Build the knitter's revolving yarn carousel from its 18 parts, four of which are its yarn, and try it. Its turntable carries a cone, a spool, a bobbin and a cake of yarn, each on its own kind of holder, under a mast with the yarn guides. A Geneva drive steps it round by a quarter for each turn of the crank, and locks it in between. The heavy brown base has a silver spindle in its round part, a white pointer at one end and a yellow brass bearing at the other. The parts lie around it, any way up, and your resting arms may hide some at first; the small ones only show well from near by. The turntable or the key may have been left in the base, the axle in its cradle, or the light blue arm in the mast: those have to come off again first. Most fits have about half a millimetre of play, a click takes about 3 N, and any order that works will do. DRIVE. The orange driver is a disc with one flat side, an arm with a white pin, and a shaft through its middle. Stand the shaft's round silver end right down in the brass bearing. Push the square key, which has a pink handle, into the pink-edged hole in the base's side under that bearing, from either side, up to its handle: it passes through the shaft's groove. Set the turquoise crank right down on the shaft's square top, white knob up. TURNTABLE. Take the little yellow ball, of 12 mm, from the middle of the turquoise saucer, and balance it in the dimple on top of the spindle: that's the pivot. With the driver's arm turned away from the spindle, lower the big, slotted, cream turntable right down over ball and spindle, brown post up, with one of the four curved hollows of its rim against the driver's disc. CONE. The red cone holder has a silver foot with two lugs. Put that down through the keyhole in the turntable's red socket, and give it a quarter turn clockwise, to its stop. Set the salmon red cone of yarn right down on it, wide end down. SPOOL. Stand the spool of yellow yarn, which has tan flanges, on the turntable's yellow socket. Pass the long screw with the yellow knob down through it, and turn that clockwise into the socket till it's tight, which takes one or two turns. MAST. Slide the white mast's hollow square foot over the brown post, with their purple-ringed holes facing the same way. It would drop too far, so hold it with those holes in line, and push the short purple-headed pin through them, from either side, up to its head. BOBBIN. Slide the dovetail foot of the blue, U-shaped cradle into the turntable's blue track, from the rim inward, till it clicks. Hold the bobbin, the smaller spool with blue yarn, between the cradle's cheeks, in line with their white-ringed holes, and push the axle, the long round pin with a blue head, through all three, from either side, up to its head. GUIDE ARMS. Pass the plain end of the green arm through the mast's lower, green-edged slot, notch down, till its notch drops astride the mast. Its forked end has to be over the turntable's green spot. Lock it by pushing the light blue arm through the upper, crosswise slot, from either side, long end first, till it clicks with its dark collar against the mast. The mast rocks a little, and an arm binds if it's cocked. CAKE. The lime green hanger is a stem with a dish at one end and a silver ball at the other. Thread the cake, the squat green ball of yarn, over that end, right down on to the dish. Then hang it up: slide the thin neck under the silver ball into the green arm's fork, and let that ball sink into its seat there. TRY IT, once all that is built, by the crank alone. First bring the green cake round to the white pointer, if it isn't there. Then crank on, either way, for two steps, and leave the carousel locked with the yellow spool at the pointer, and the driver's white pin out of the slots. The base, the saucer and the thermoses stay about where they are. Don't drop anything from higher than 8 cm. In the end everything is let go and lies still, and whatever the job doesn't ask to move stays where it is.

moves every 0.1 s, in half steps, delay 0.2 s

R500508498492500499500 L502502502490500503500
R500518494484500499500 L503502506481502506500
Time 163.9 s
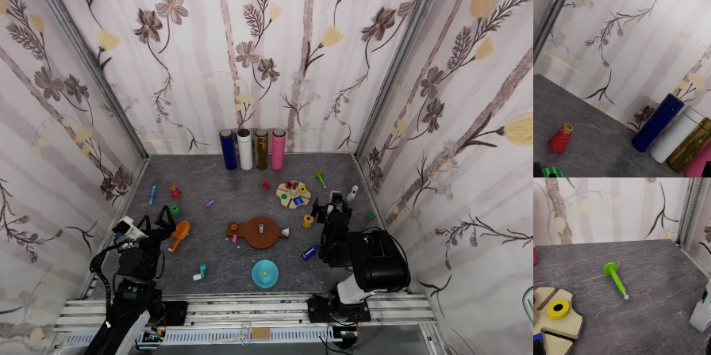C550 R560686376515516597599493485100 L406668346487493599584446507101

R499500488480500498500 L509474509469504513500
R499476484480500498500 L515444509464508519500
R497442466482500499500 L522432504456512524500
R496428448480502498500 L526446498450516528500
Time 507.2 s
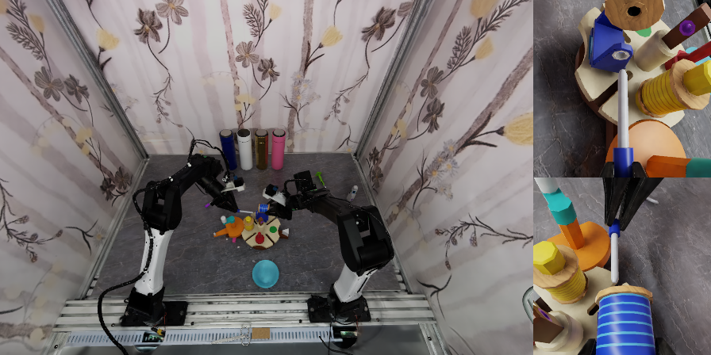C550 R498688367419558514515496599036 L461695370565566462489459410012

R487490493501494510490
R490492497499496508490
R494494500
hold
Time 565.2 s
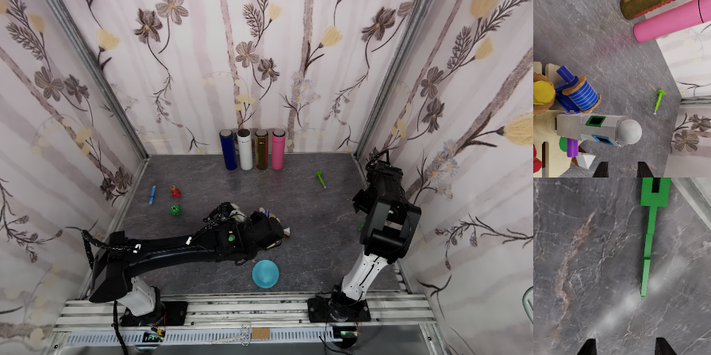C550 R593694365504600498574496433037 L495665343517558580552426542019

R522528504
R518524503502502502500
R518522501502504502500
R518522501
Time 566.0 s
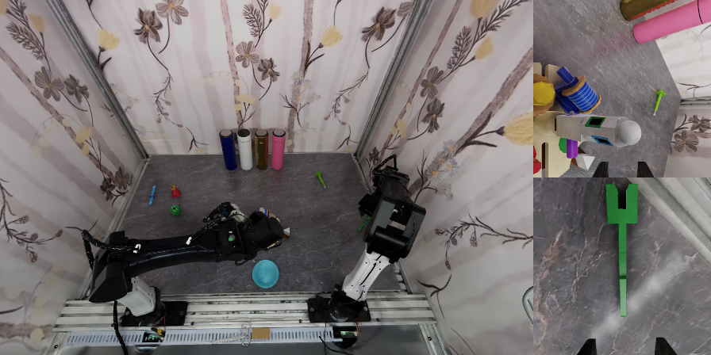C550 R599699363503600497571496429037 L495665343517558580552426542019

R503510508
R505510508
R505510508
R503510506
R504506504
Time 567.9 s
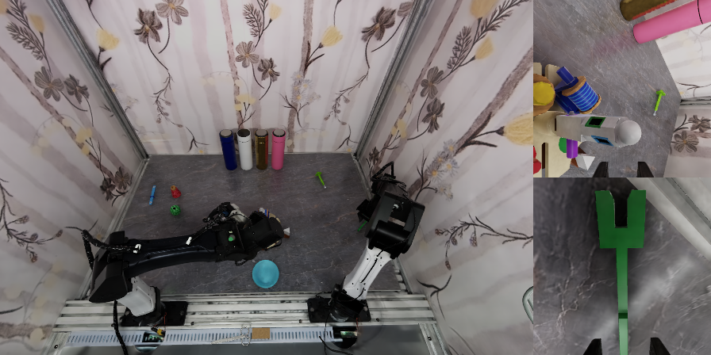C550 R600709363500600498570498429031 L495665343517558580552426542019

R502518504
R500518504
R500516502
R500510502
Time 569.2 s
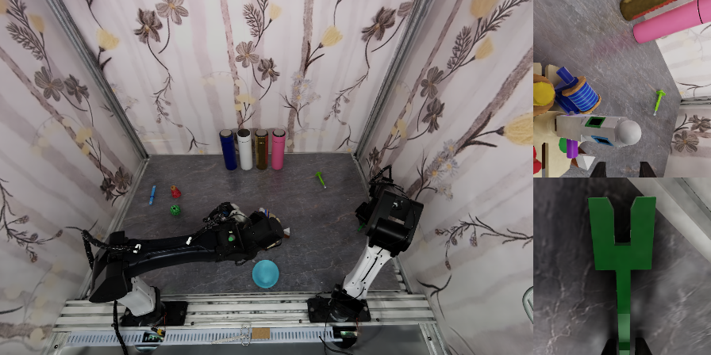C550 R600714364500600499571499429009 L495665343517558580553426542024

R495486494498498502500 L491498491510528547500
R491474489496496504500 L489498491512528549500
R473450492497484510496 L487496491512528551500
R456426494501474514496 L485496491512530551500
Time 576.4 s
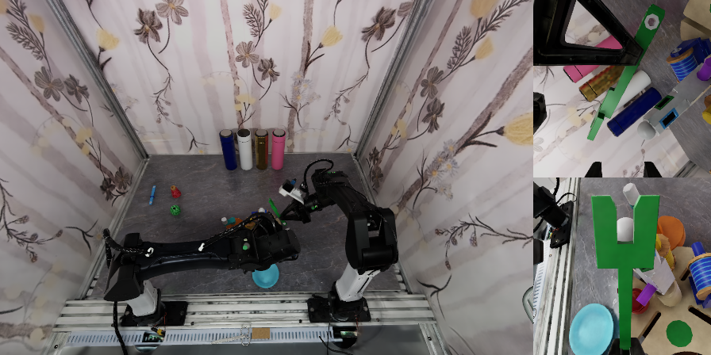C550 R510673349416552484508541591006 L493657340508540591442576472027

L523504512506522553500
L523504512506522551500
L519504512503514538500
L513506509502508524500
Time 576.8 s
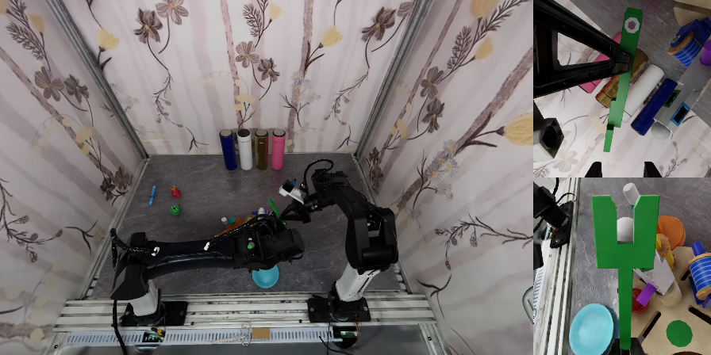C550 R510673349416552484508541591006 L496656341509539592422560482027

L509506507501504514500
L505508506499502508500
L505508506
L507508507
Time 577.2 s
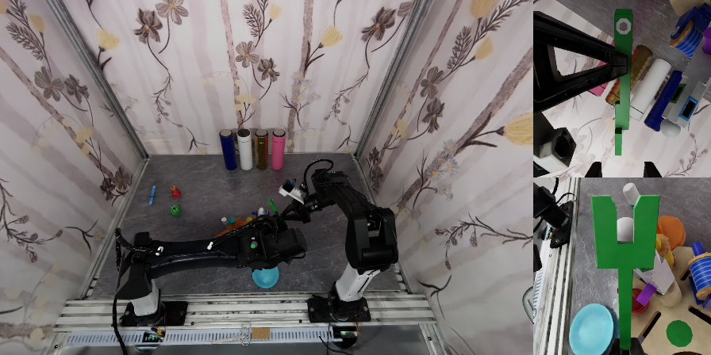C550 R510673349416552484508541591006 L498655342509539592415551487027

L508508505
L506506504
L502502504
hold
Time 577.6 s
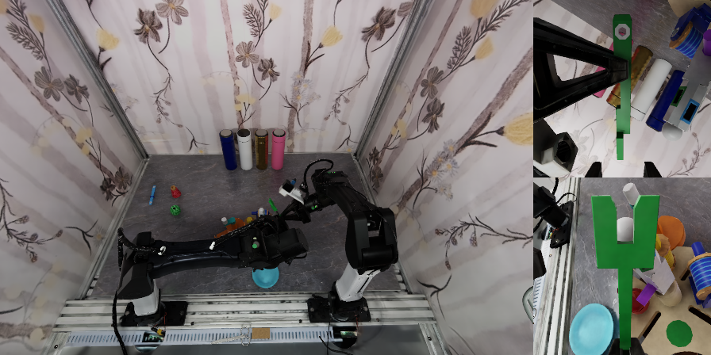C550 R510673349416552484508541591006 L499656342509539592414549488027

hold
hold
hold
hold
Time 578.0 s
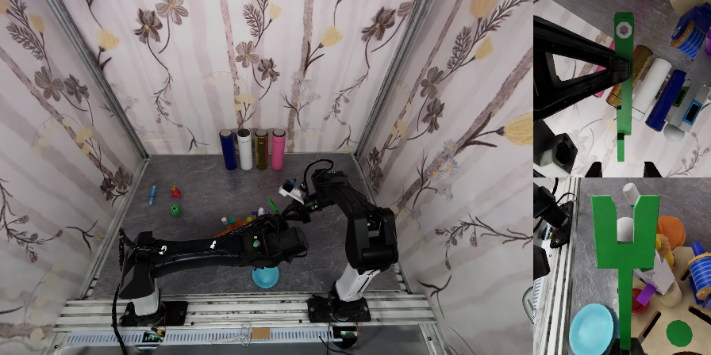C550 R510673349416552484508541591006 L499656343509539592414549487027

hold
L501510516
L501514530498500498500
L503518538
L503520532498500498500
L506526523
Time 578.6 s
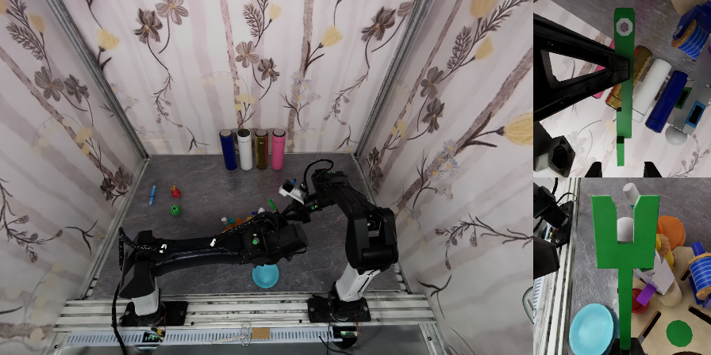C550 R510673349416552484508541591006 L498656346508539592415550486027

L507528517
L507528517
L504526518
L505526516
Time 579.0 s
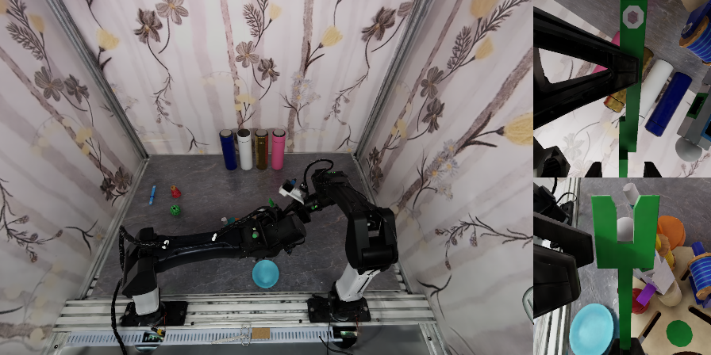C550 R510673349416552484508541591006 L499657350508540591415551486027

L503524516
L503524512
L503522506
L502520502
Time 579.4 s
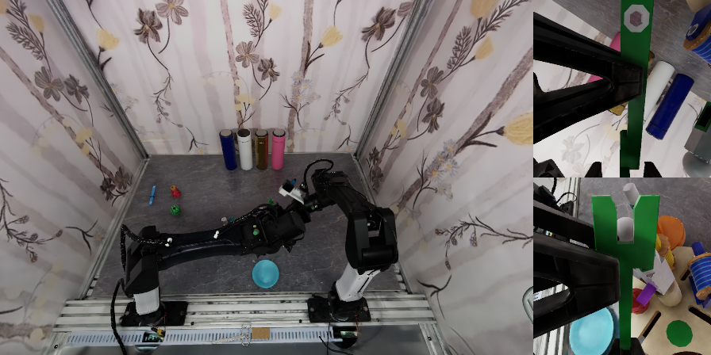C550 R510673349416552484508541591006 L499658353509540591415551486027

L502518500
L500518500
L500518500
L500516500
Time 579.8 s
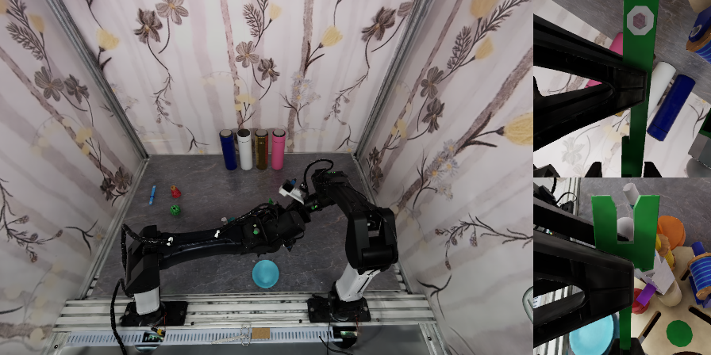C550 R510673349416552484508541591006 L500659353509540591415551486027

L500508500
hold
hold
hold
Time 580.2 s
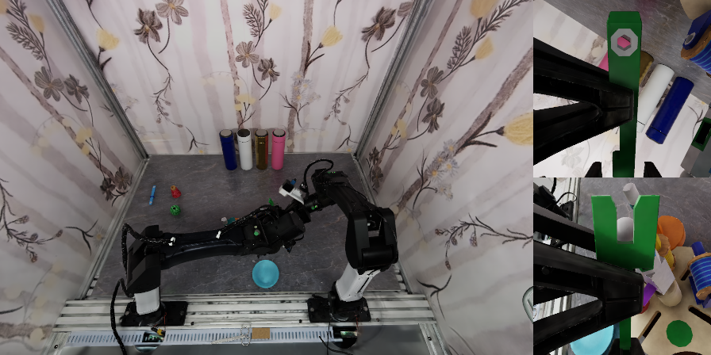C550 R510673349416552484508541591006 L500661353509540591415550486027

L498500500500500500473
L498500500500500500473
L498498500500500500489
L500498500500500500489
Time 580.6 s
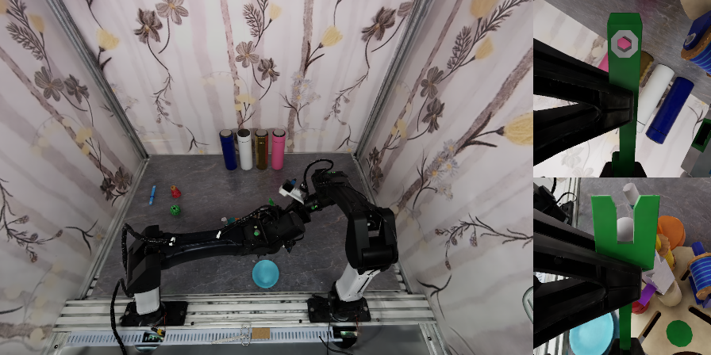C550 R510673349416552484508541591006 L500661353509540591415550486012

L500498500500500500489
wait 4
R500500500500500500514
R500500500500500500512
R500500500500500500510
hold
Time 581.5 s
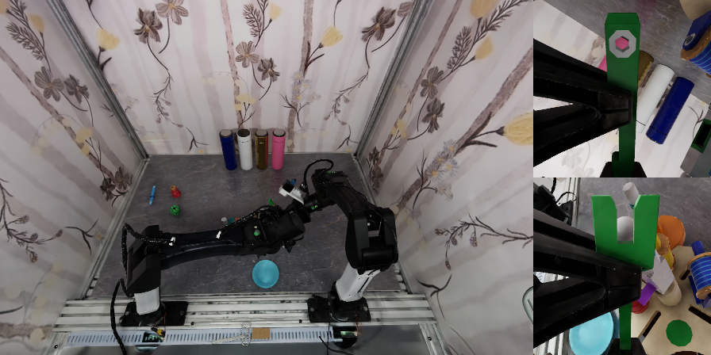C550 R510673349416552484508541591012 L500661353509540591414550486011

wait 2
R508494495500498500500
R517488491498496500500
R533468495502496502500
R548446504505496506500
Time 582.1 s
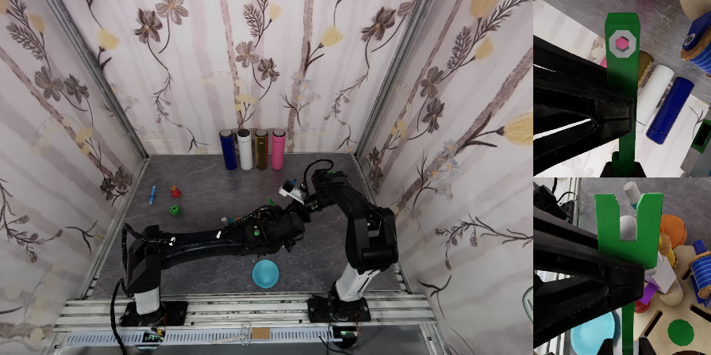C550 R511673349416552483508542590017 L500661353509540591414550486011

R545424512513502509500
R535412511515506511500
R518428503511506511500
R491430491501512510500
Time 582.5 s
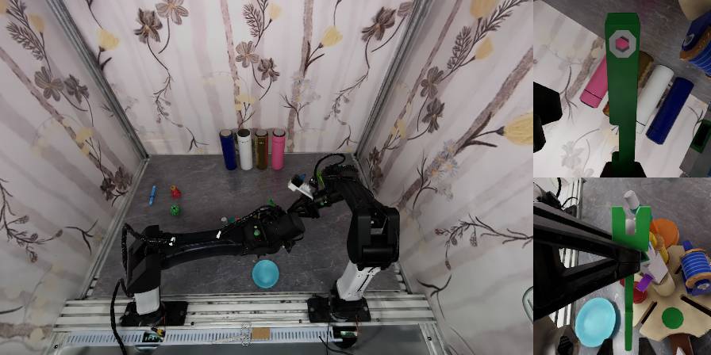C550 R518666351415550486509540591017 L499661353509541591414550486011

R472430480493516509500
R456432470481520508500
R445442463473522508500
R460466475477516506500
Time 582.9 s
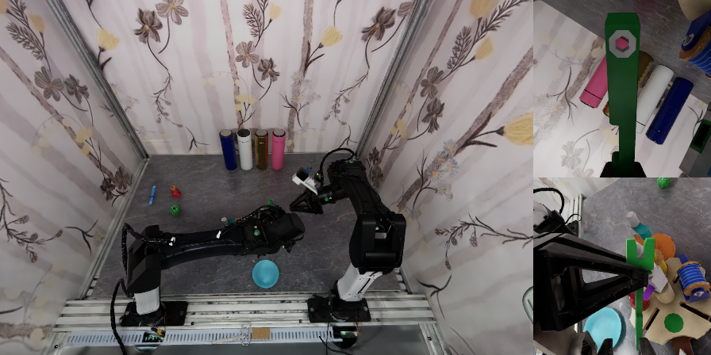C550 R517658350412547491513542590017 L499661353509541591414550486011

R479480490488510505500
R494488505498506504500
R498492506
R498492504
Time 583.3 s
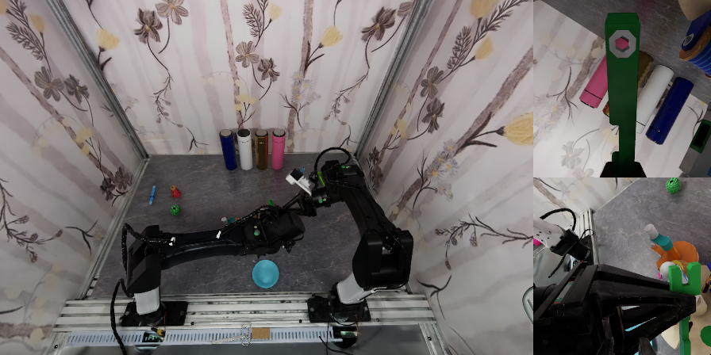C550 R512653345411545491518552584017 L499661353509541591414550486011

R498492504506502502500
R498492502 L504496496503496486490
R500494500 L511494493504490474490
R500494498 L516494481507486460490
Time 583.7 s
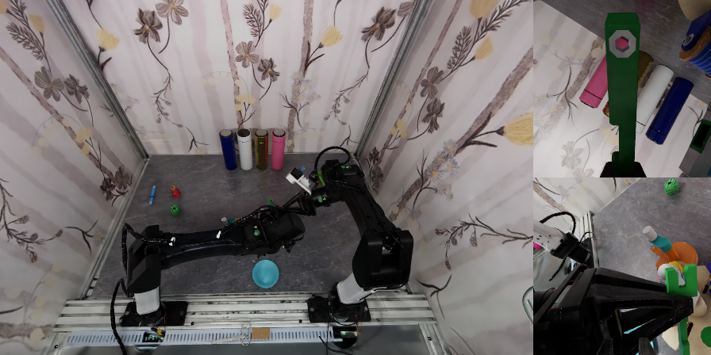C550 R511653346411544492519553583017 L499661353509541591414550486011

R500496498 L520494472508482451490
L523498462509482445490
L522502458509482443490
L515506459507482440490
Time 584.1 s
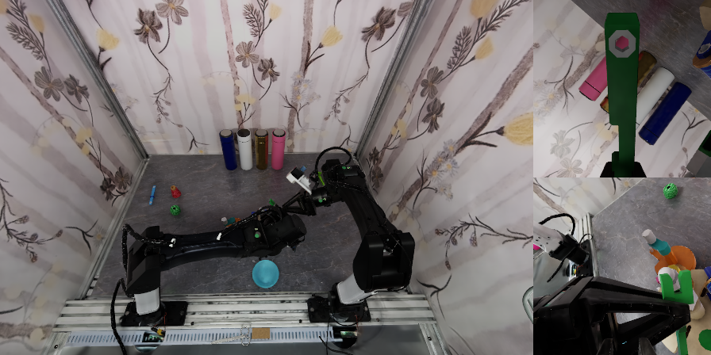C550 R511652346410544493519551584017 L501660351510537592425564483011

L511504461507482440490
L511500461507482438490
L509496461507482436490
L509492459505484434490
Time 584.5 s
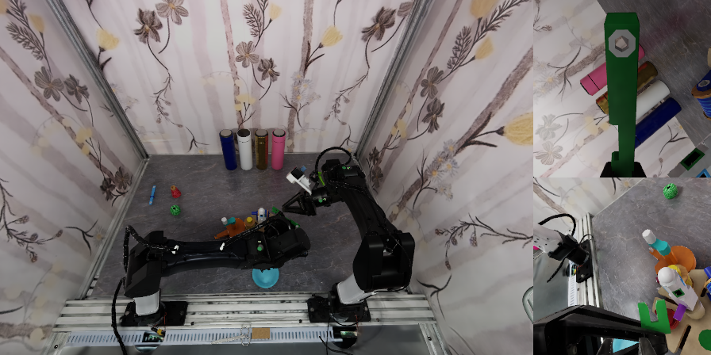C550 R511652346410544493519551584017 L504663345512532594444580480011

L505492458505484434490
L503490458505486436490
L502488458505486436490
L500486458503488436490
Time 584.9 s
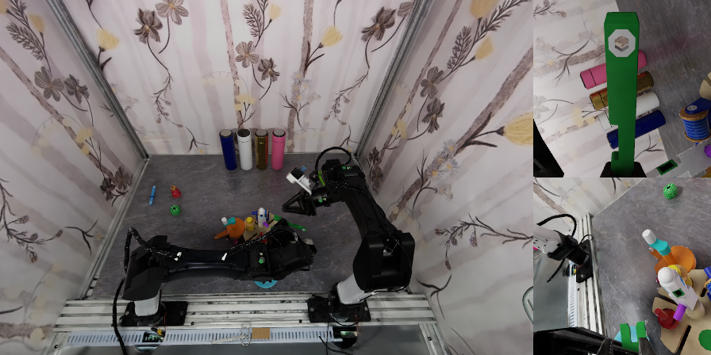C550 R511652346410544493519551584017 L506665338514527595469592479011

L498484458503488436490
L496484455501488436490
L494482455501488436490
L493480469502492450490
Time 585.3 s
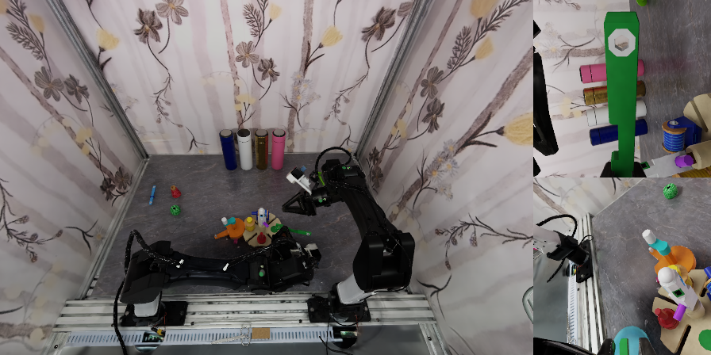C550 R511652346410544493519551584017 L507667332516522596493597478011

L488480473502492452490
L488480475502492454490
L488478473502492454490
L490478477501494464490
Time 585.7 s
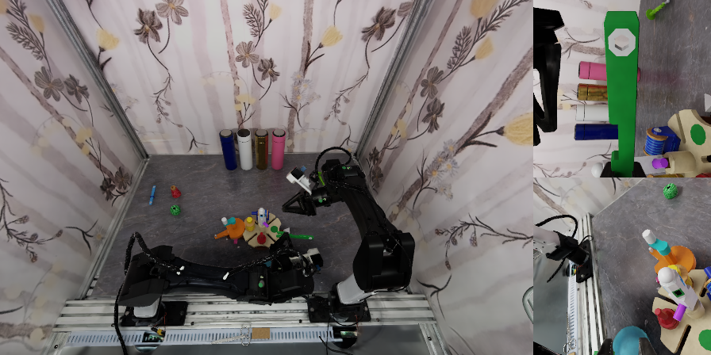C550 R511652346410544493519551584017 L508669327517519597514597478011

L488482479501496468490
L486482481501496470490
L486484479501496470490
L488484475501496470490
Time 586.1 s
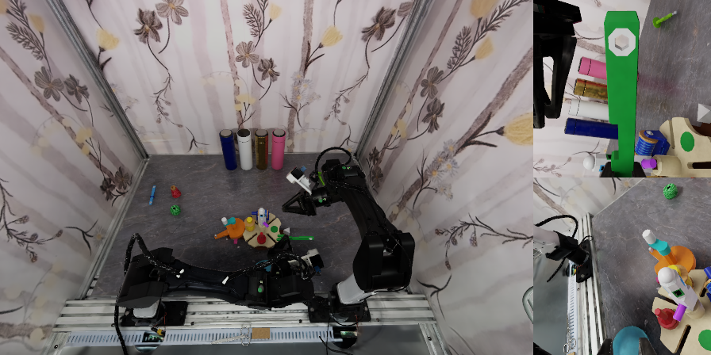C550 R511652346410544493518551584017 L509669324518517597528594478011

L488484479500498474490
L485486487502498480490
L485486493501498486490
L486484495503498488490
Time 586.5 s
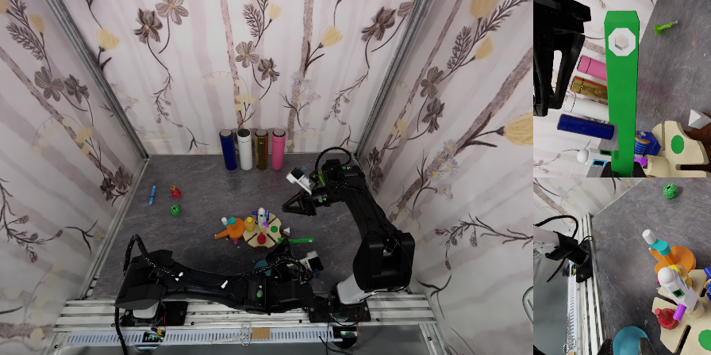C550 R511652346410544493518551584017 L509669321519516597537590478011

L488484495503498488490
L488484495503498490490
L490486495503498492490
L494490496
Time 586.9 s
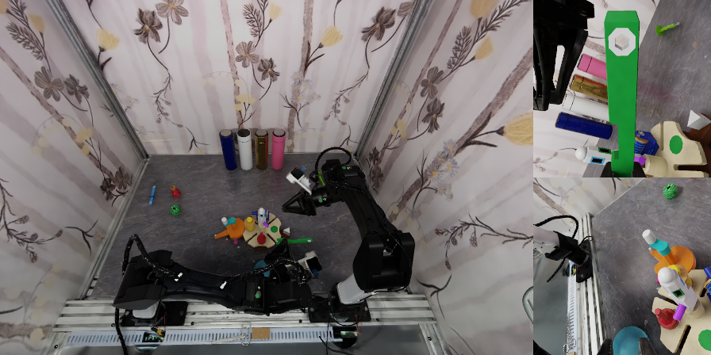C550 R511652346410544493518551584017 L508669321519515597540589479011

L498498496
L498504498
L500504500
L500504500
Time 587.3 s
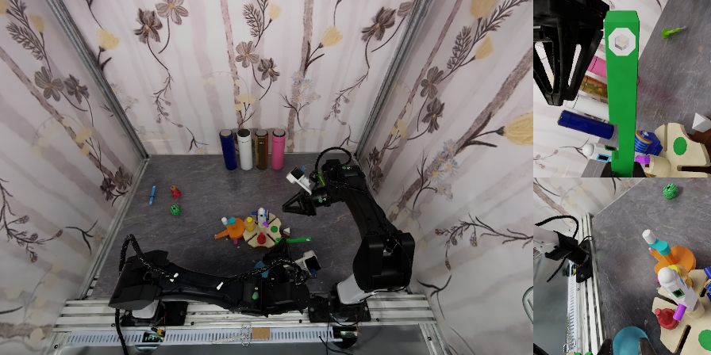C550 R511652346410544493518551584017 L507667320518513597543588480011

hold
L500504500
L500504500
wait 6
L501502488497500486490
L500502476497498468490
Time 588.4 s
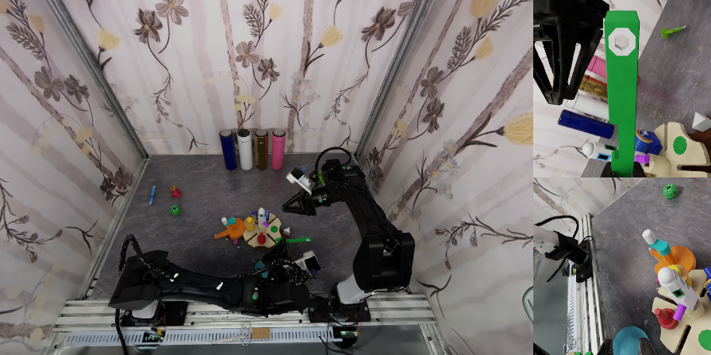C550 R511652346410544493518551584017 L507667320518513597543588480011

L497502466496496453490
L493500461495494443490
L493496465495494437490
L491492467493492435490
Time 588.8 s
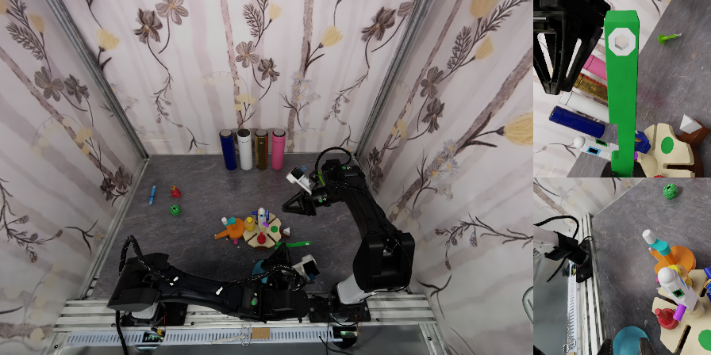C550 R511652346410544493518551584017 L508669316520513597553582478011

L490492471493492435490
L492488473492492433490
L495494486491492435490
L500498496489492437490
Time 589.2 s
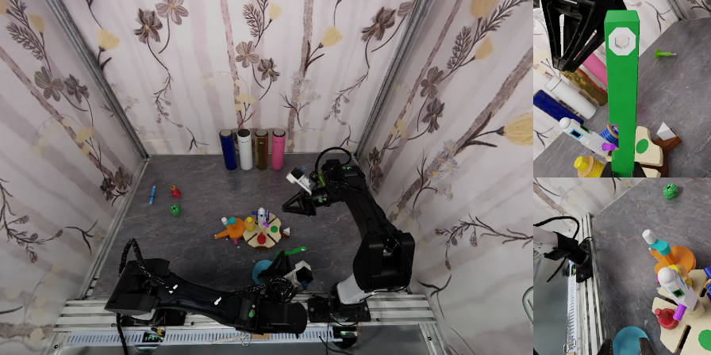C550 R511652346410544493518551584017 L508670310522510597574564477011

L507500511489492439490
L514502519487490439490
L518508526487490441490
L521514534487490443490
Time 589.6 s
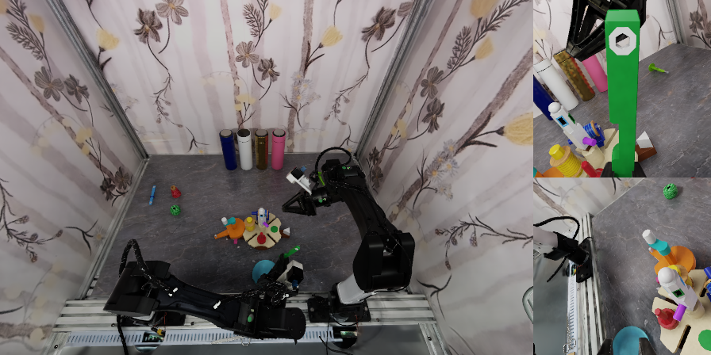C550 R511652346410544493518551584017 L509670308522509597589538476011

L527516538487490443490
L531514537487492443490
L533512535487492441490
L535510535487494441490
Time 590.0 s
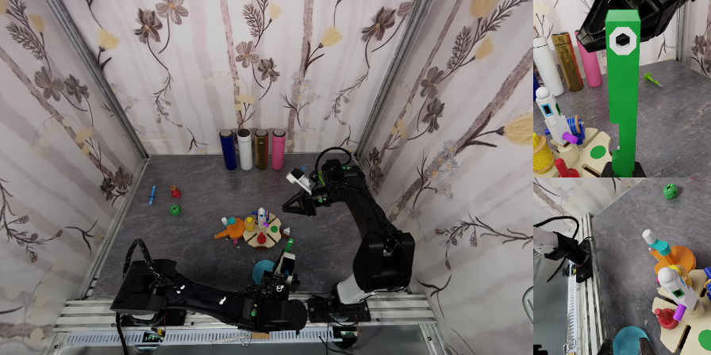C550 R511652346410544493518551584017 L512671312519509598597511480011

L535508535487496439490
L535510537487496441490
L535510539487496441490
L537510539487496441490
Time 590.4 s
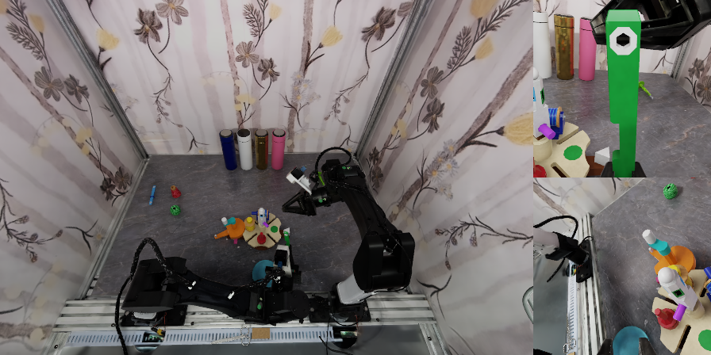C550 R511652346410544493518551584017 L515672317517509598597484485011

L533512539489498441490
L533514539489498441490
L531516541491498441490
L533514543491498441490
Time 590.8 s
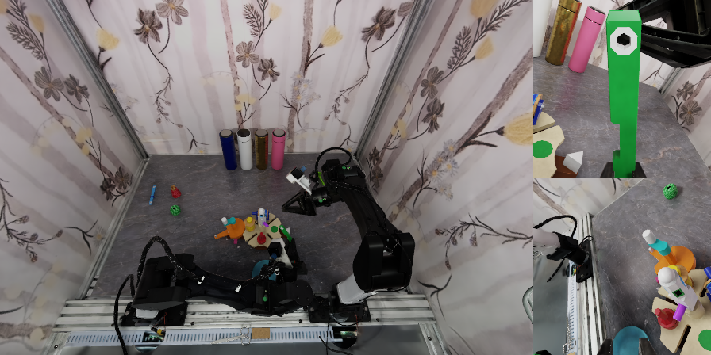C550 R511652346410544493518551584017 L519672323516510598589456490011

L531510543491498441490
L531510543493498441490
L529510543493498441490
L526514544493498441490
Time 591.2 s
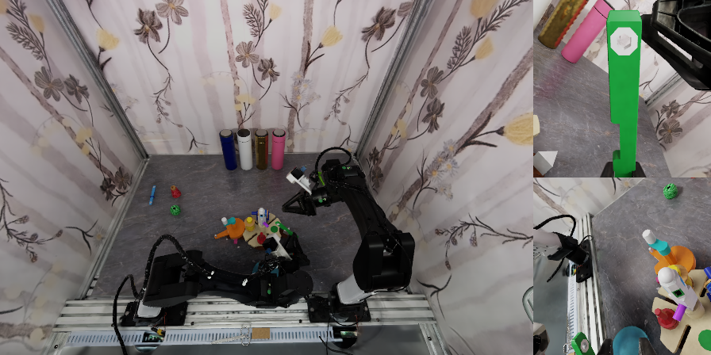C550 R511652346410544493518551584017 L522673328515509598574433495011

L524514544495498443490
L524512546495500441490
L524512546495500443490
L522512546497500444490
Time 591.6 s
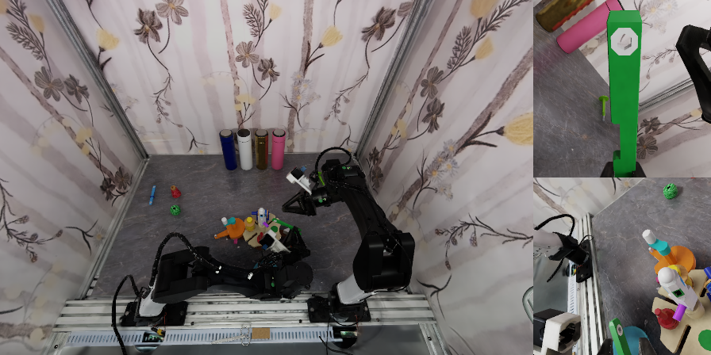C550 R511652346410544493518551584017 L524673335514508599552415500011

L520512548497500444490
L516514546499500446490
L515512535499502460490
L510510527499504468490
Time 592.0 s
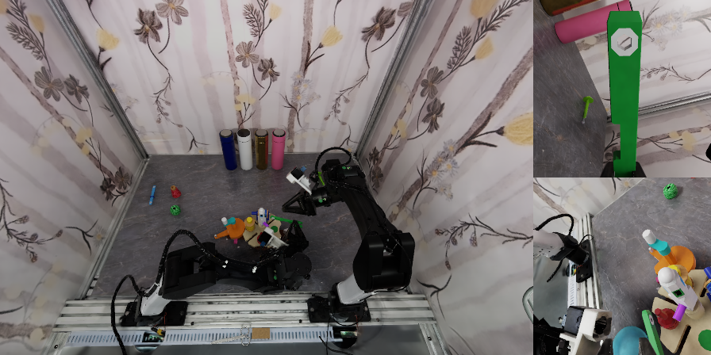C550 R511652346410544493518551584017 L525673341512506599527404503011

L506508521500506476490
L504508520500506480490
L498512522499504484490
L494516522499504488490
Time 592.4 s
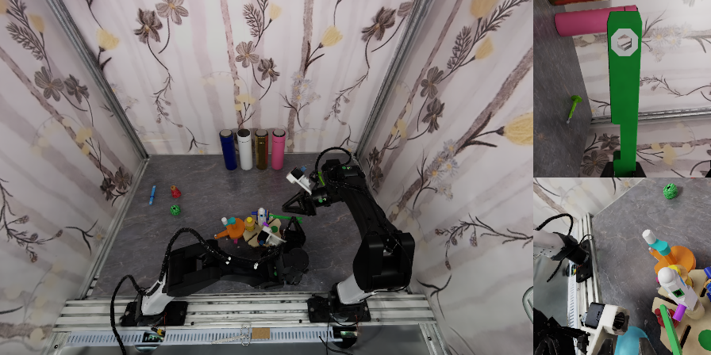C550 R511652346410544493518551584017 L524672344512504599510401503011

L494516520499504490490
L497514518501504492490
L501508514500504494490
L505508510500506496490
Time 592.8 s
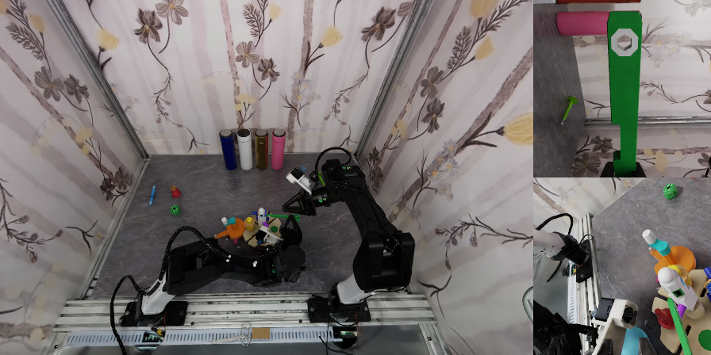C550 R511652346410544493518551584017 L522673346511504599503400503011

L505510508
L505510508
L505508508
L507506509
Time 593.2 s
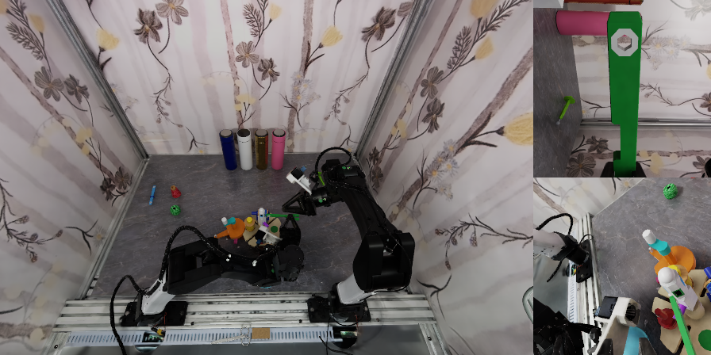C550 R511652346410544493518551584017 L522673347511503599500400503011

L505506506
L506508504
L504508500
L502508500
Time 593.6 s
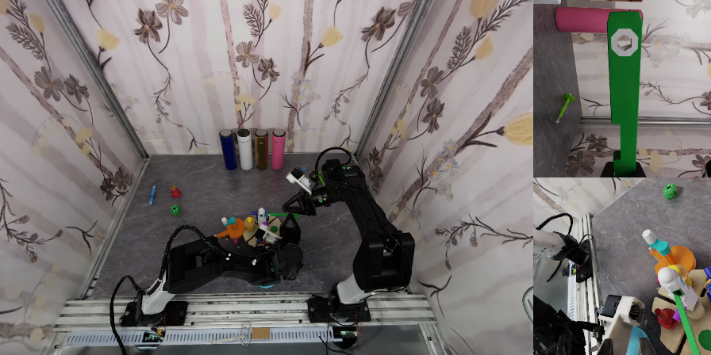C550 R511652346410544493518551584017 L522673348513503599499400503011

L500508500
L500508500
L500508500
L500508500
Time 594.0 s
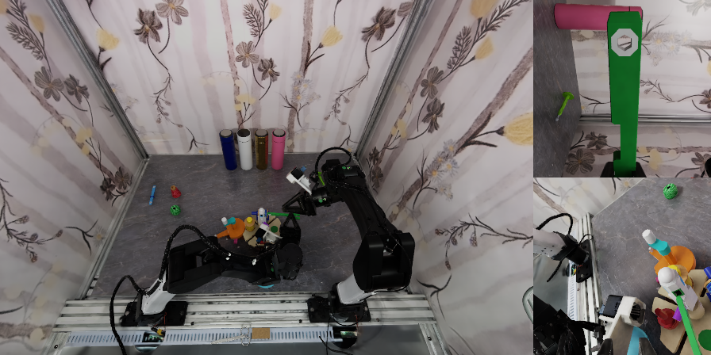C550 R511652346410544493518551584017 L522673348514503599499400503011

L500504500
hold
hold
hold
